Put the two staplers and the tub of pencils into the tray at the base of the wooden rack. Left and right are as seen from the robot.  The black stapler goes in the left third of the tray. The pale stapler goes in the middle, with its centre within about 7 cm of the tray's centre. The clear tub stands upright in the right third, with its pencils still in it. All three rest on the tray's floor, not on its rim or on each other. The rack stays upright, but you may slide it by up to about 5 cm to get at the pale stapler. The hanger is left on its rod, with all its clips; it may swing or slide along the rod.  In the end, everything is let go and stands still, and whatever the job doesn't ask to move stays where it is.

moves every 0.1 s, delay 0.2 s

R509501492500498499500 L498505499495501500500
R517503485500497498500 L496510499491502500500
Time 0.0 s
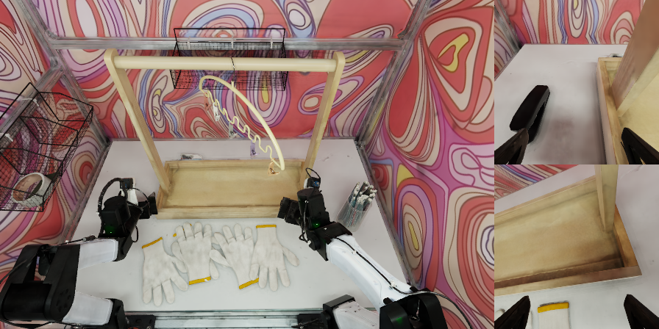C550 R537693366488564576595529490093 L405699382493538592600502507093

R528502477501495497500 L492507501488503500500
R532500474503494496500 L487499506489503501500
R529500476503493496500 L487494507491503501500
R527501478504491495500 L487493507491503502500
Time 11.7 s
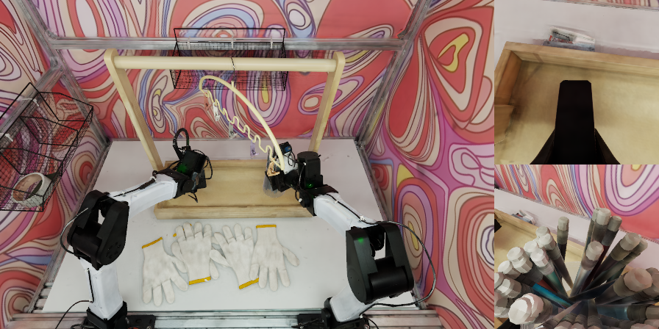C550 R522682397456547577587500550079 L447703402488575565599501517030

R501522498497501499490 L493534495495500503490
R501521498497501499490 L493533495495500503490
R501518498497501499490 L493530495495500503490
R502516498 L493527495495500503490
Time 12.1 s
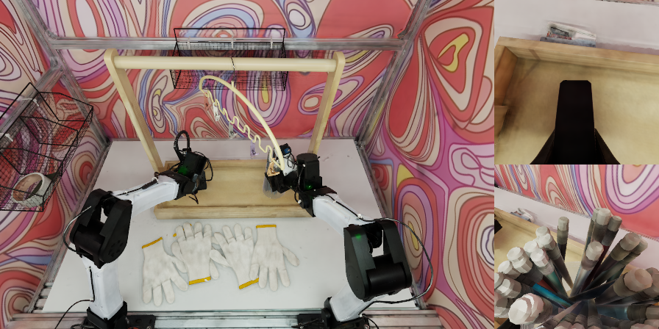C550 R522684397456547576587500550079 L447706402488575565599501517030

R502515498 L493525495495500503490
R502515498 L493525495495500503490
R502515498497501499514 L493525495495500503535
R502515498497501499514 L493525495495500503535
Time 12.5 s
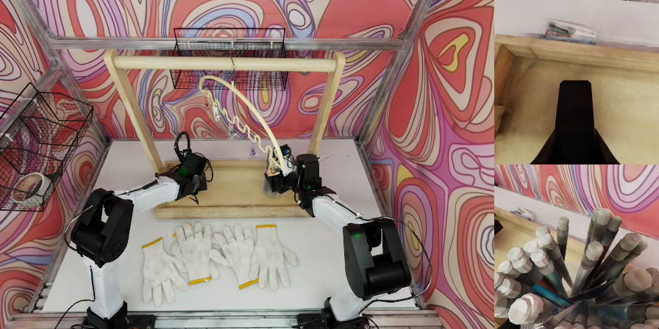C550 R522685397456547576587501550079 L448707402488575565599501517030

R502514498497501499513 L493523494495500503530
R503519495494501498500 L495517494496500503500
R504524492492501497500 L498508496497501502500
R503523493492501498500 L499502499
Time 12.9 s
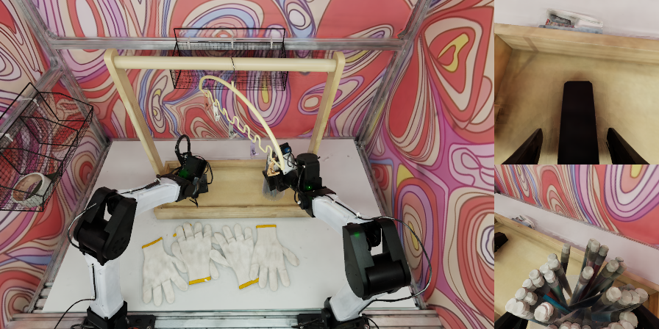C550 R522682398455542579586499550092 L446712402487577563598503517064

R503519494493501498500
R503512496495501498500
R502506498497501499500
R502502499
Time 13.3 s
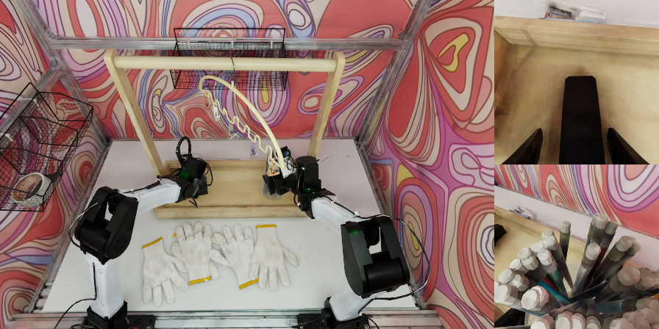C550 R522687397455547576586501550092 L446713401486577562599504517064

hold
hold
R500498501
R500498501
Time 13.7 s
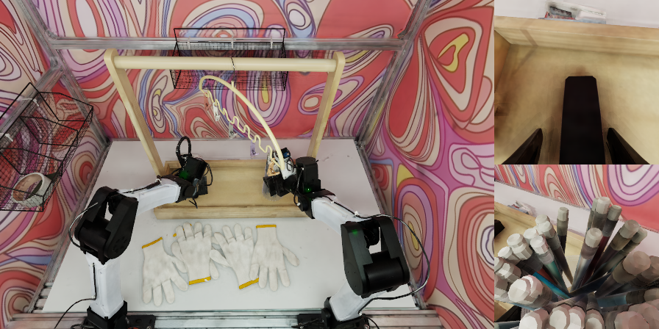C550 R522689396456549575587501550092 L446713401486578562599504516064

R500498501
R500498501
R500498501
R500498500
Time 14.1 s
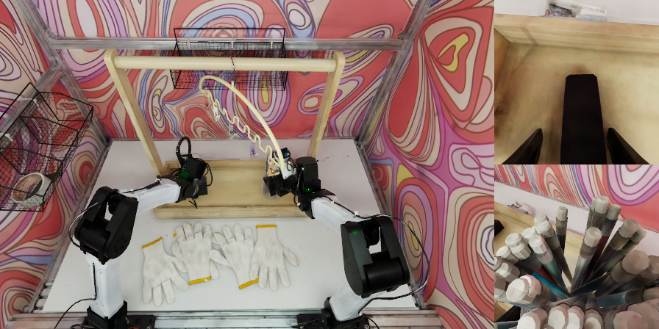C550 R523689396456549575587501550092 L445713401486578561599505516064

R500498500 L501498501
R500498500 L501498501
R500498500 L501498501
R500498500 L501498501
R500498500 L501498501
hold
R500498500
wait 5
R505498489499500500500 L499494493499499501500
R510498478498499500500 L499487487
R516496467 L500476483500500501500
R520493462 L500464482503500500500
R519495463 L502458482505500499500
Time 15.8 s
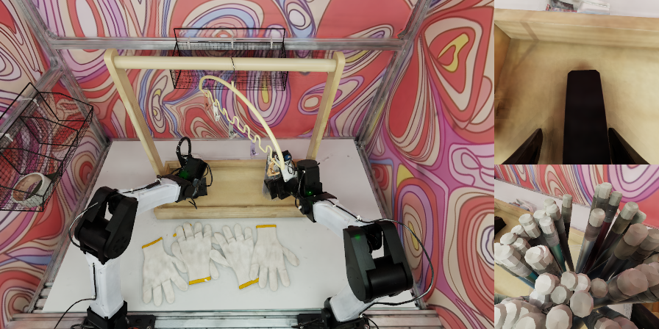C550 R524689392456549575587501550092 L445713399485579559598506516064

R522494466500500501500 L502457480508502498500
R524492468502502501500 L500462477509503498500
R527491470503503500500 L499464476510504498500
R528486485508508501495 L499462480515507497500
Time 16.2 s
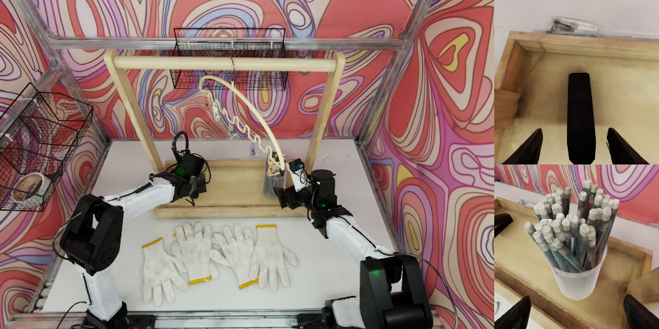C550 R532684382458547578588500548092 L446702396489577563599503514064

R529484500512512502495 L498461482520511495500
R530487513514516503485 L490468482521514495500
R533485522516519504487 L485474485521517495500
R530483526518522506482 L477480490521518496500
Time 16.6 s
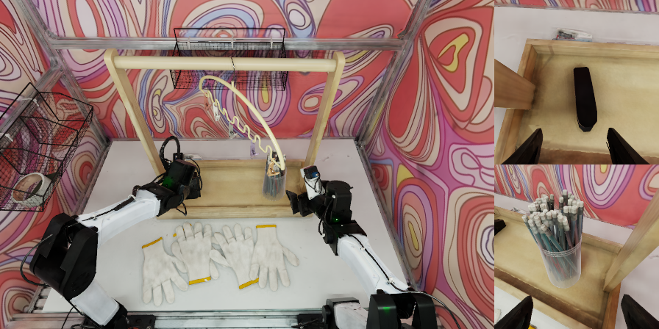C550 R541680376465539585592497540085 L444693387495570572600499508064

R527485527518523507488 L470484493520518497500
R520488520514518506494 L483485497517515497500
R513491516513515506491 L485485499516515498500
R507494514513513506491 L482487500516516498500
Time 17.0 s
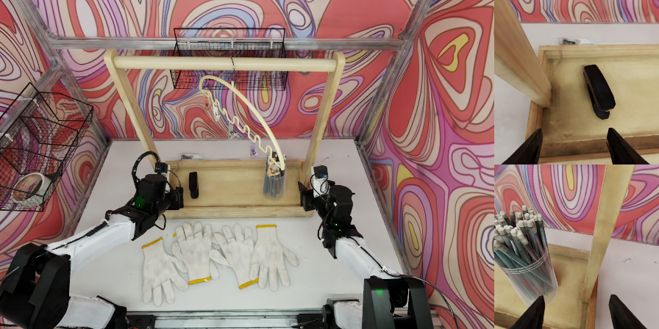C550 R549680382481526595598495521064 L433692381506560580600495496064

R504498511510509505495 L486490498513513499500
R503505510509508505500 L482491500513512500505
R503505509510508504500 L485489502515514500505
R501513511509508504500 L479492504516515499500
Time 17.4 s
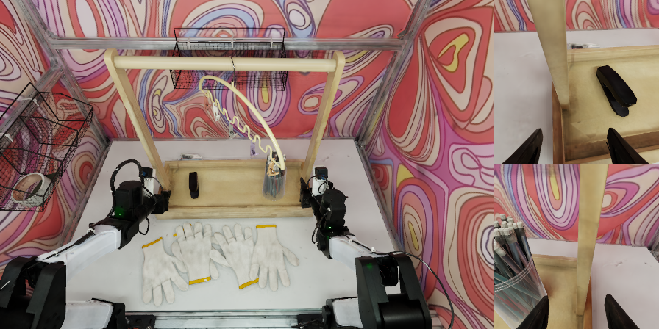C550 R550681386490517598599497511056 L424693381513554583599495488065

R500517512508508503500 L474495506515515500500
R501515521507507503500 L479497511515517500500
R501514529507506502500 L483499514514518500500
R501504526506505502500 L493496510513516501500
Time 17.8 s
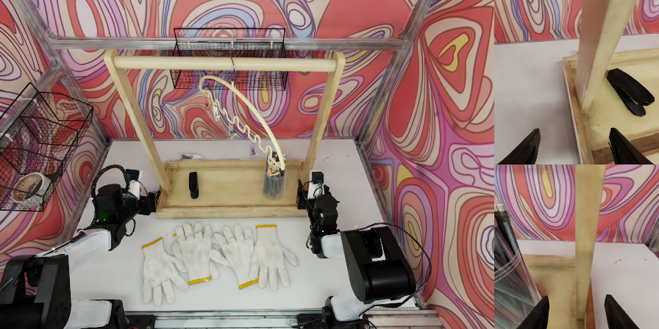C550 R550689389495514599600498505056 L413694383520546586598494480068

R500495525506503502500 L494495516512516501500
R499491522505502502500 L491491524513516501500
R499495520503501502500 L487492525512514500500
R500502514501501502470 L489495528510513500505
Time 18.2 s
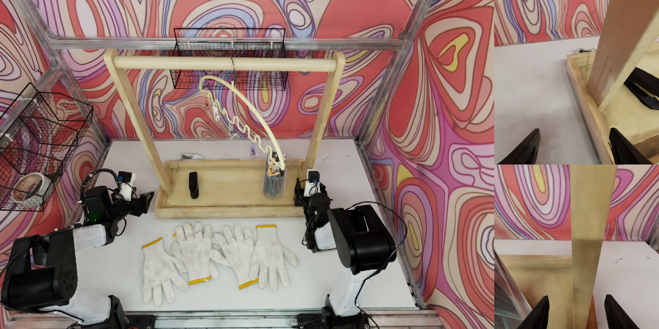C550 R550693396499511599600498502056 L407700387530543585595493470068

R501504507500501502470 L495496531509515500505
R501503505500501502485 L498496531508514501500
R500502505500501501473 L501496533506513500500
R500502505500501501473 L506497533504513500500
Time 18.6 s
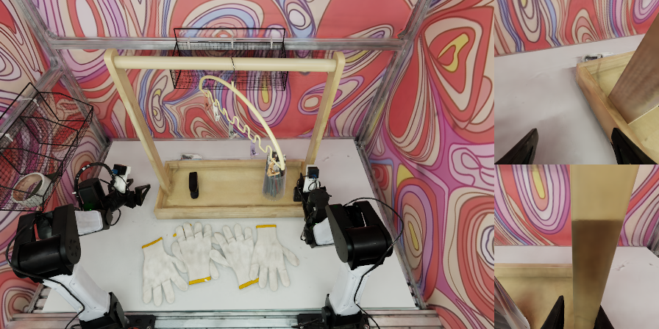C550 R550693399499509600600498501027 L401702398538538584592493461073

R496502504500499501485 L508499529502512499500
R499502504500499501485 L513502529500513500500
R502502504500498501485 L518505529498515500500
R503502504 L519505525498514500500
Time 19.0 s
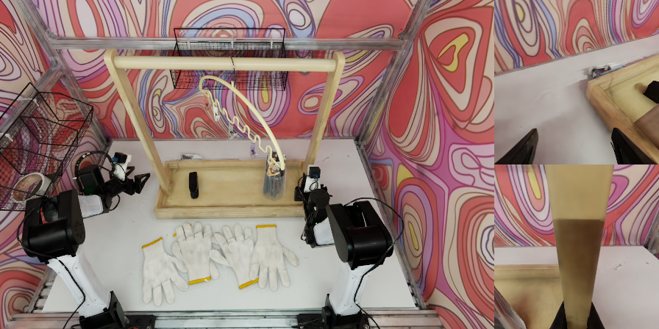C550 R551693399501509600600499499016 L399701410545535582589495454073

R509502504 L524506524498516501500
R516502503 L526509523497518502500
R524502503 L527510525498519503500
R530502502 L527512521498519504500
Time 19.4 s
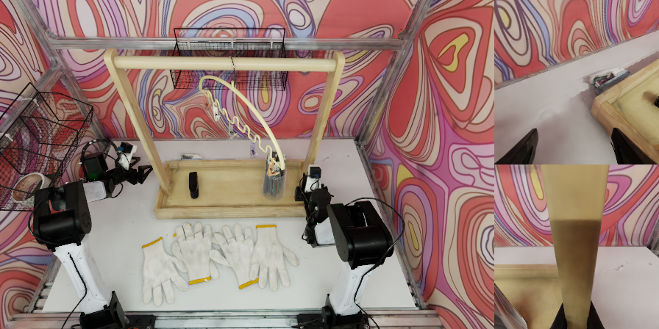C550 R551693399498509600600500502016 L401701422553537577583497444073

R534502501 L528515513497519504500
R535502501499503500490 L527516510496518504500
R533502500499504500490 L527516507496518504500
R529502500499505500490 L525516504495517503500
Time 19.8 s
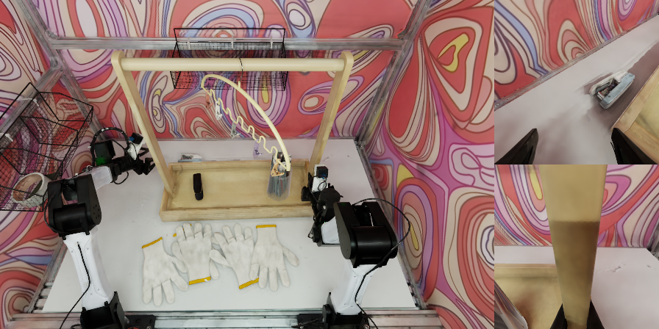C550 R556693400494509599600500506016 L406703432561540568574501433073

R525502500499506500490 L521514498496514502500
R521502500499506500490 L520514495496512501500
R519502501499506500490 L518513494496511500500
R518502501499506500490 L518511498497510500500
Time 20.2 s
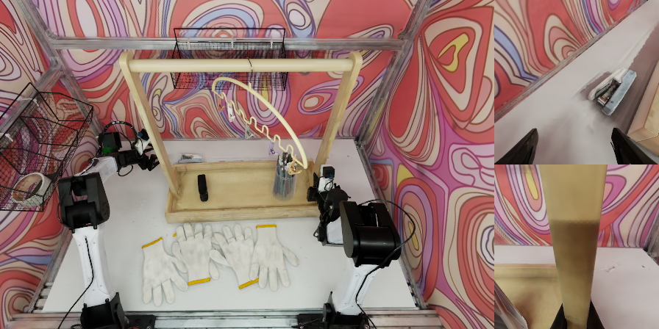C550 R560693400494509599600500506016 L411705437566545560565504424073

R518502501499506500490 L517509498497510499500
R518502501499506500490 L517508497498509499500
R518502501499506500490 L516508498499509499500
R518502501499506500490 L516508498499509499500
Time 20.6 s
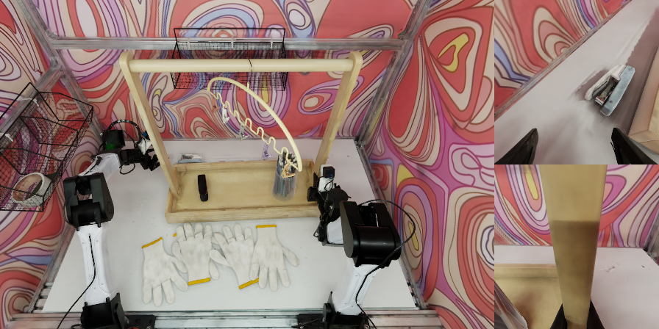C550 R560693400494509599600500506016 L413707438568548555561504421073

R518502501499506500490 L515506497499508499500
R518502501499506500490 L513505495499507498500
R518502501499506500490 L512504493499506497500
R518502501499506500490 L511504494499505497500
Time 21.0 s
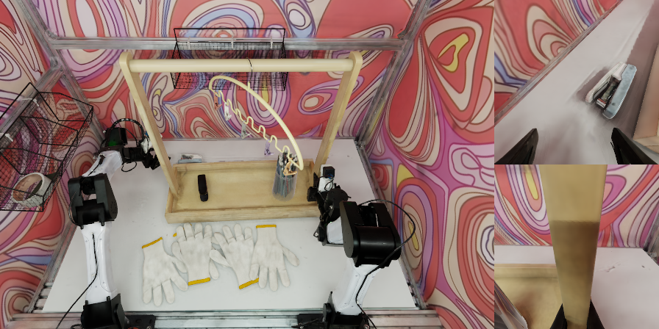C550 R560693400494509599600500506016 L414708440570550552557506418073

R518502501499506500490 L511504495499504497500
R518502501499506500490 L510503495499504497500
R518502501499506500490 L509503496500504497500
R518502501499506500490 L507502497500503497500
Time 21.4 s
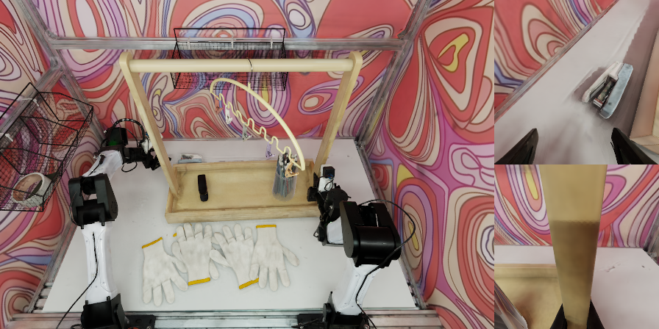C550 R560693400494509599600500506016 L415709439571550550556505417073

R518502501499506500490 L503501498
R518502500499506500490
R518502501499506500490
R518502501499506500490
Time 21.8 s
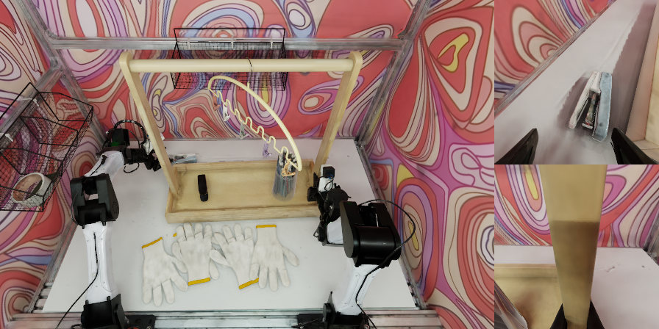C550 R560693400494509599600500506016 L417709438573548548553503415073

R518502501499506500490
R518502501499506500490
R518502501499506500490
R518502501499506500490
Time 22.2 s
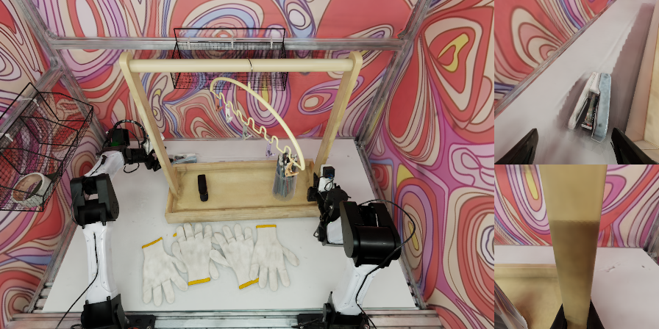C550 R560693400494509599600500506016 L417709438574548548553503415073

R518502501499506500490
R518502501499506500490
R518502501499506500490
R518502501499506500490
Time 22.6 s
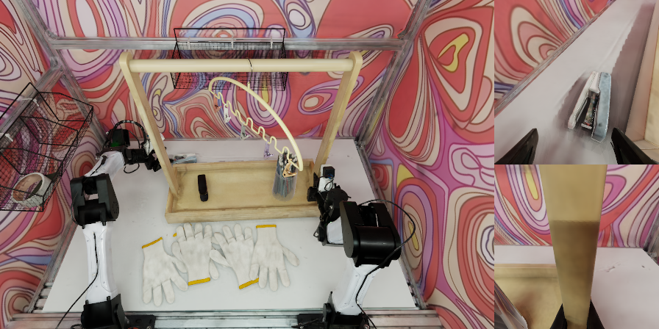C550 R560693400494509599600500506016 L417709438574548548553503415073

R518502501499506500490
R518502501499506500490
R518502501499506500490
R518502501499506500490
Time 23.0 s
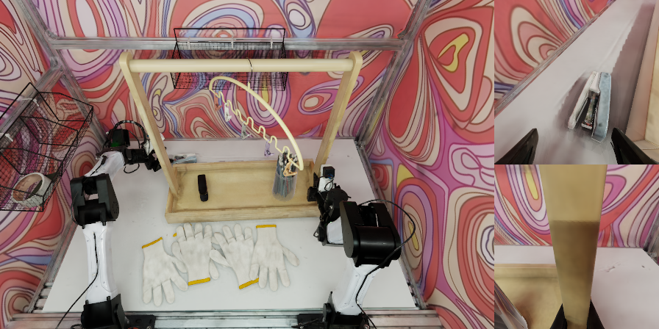C550 R560693400494509599600500506016 L417710438574548548553503415073

R518502501499506500490
R518502501499506500490
R518502501499506500490
R518502501499506500490
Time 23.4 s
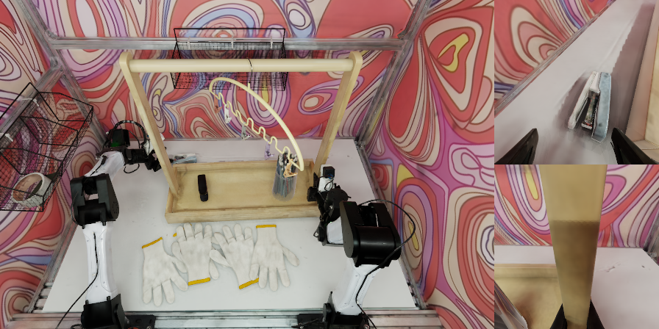C550 R560693400494509599600500506016 L417710438574548548553503415073

R518502501499506500490
R518502501499506500490
R518502501499506500490
R518502501499506500490
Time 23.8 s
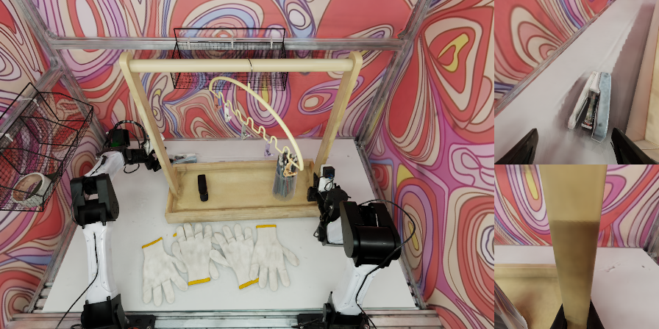C550 R560693400494509599600500506016 L417710438574548548553503415073

R509500500500503500540 L506505498497502499500
R499498500501499500540 L511510495494505498500
R499497491501499500540 L517515500495506498500
R498497482501499500517 L523520504497507498500
R501497470501500500510 L526523503498506498500
R501493464 L526522503499504499500
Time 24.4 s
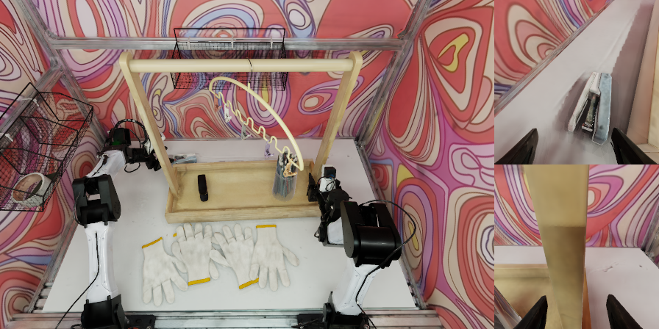C550 R561693398494509599600500506063 L419711439575548546551501414073

R502492465 L520516502499503499500
R503493468502501500500 L514512503
R504494480 L508511502
R502494490 L506511500498500498500
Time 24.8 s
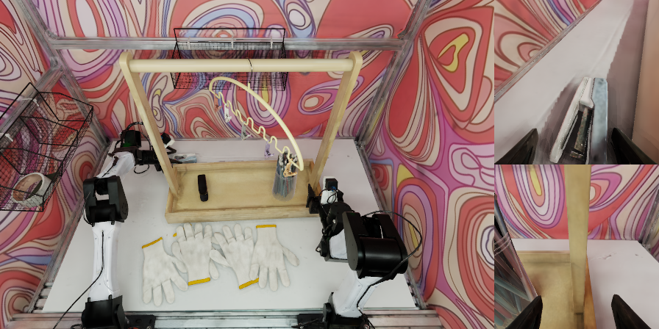C550 R561694387494510599600500506069 L426716439577548542547501412073

R503496498 L505511499497500498500
R503499499 L504511498497500498500
R503499499 L504511498497500499500
R503499499 L504511498497501499500
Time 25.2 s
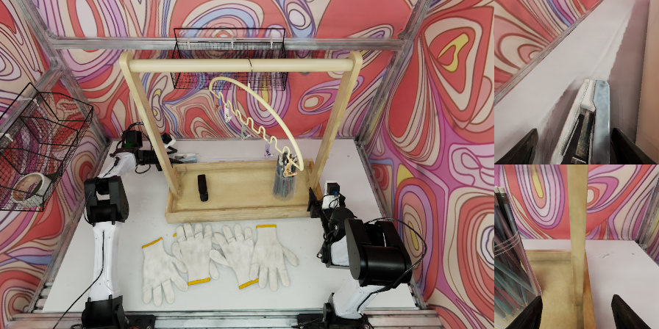C550 R561693384494509599600500506069 L427716440577548542548501412073

R502499499 L504510498497501499500
L504508498497501499460
L503505497498501500460
L502502498499501500460
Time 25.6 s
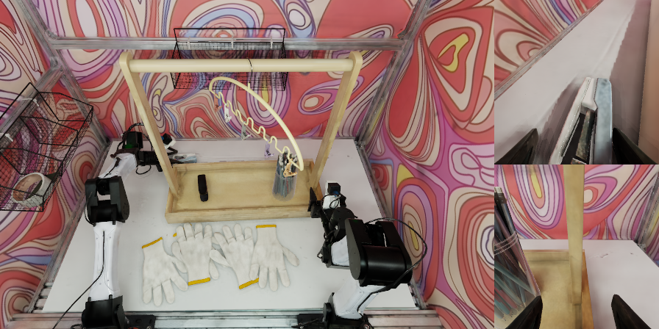C550 R561693384495509599600500505069 L427718440577548542548499412064

L501501499499500500460
L501501499499500500460
L500501499499500500460
L498496495498500500490
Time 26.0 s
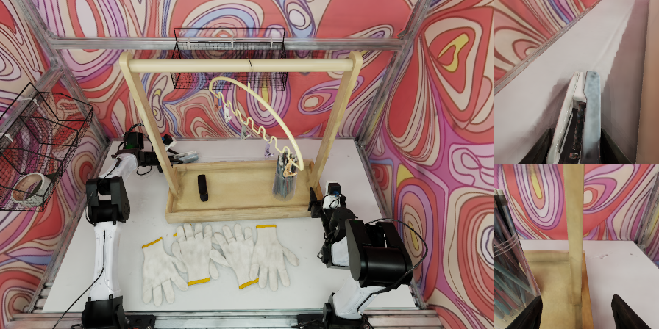C550 R561692383495508600600500505069 L427718440578548541548498412045

L495491493497500500490
L495491492497500500490
L493487493
L490484495499500500490
